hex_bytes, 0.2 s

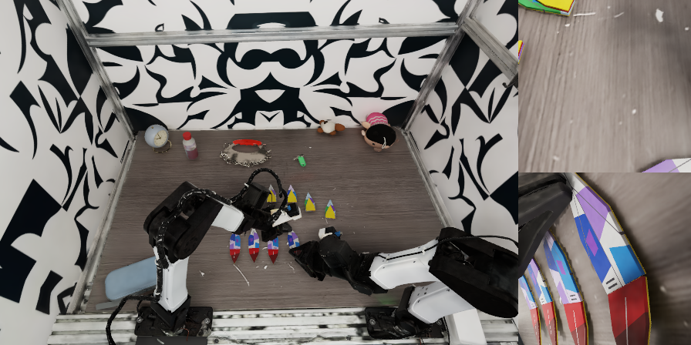R 103 851 326, -64 63 44, 52 78 -36, 34. L 83 867 420, 76 64 8, 10 1 -100, 2. Camera 882, -1 80 60, 100 1 0

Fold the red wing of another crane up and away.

8237C07ED800800800A378068038087F68057F4FBB
